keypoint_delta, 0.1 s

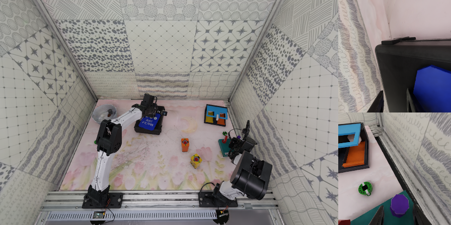R 451 813 430, 35 52 78, 91 1 -42, 41. L -104 790 664, 21 74 64, -23 67 -70, 33. Camera 878, 0 78 63, 100 -1 0

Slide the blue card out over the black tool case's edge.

R496488491496499503504499499 L492501480497505491499502499
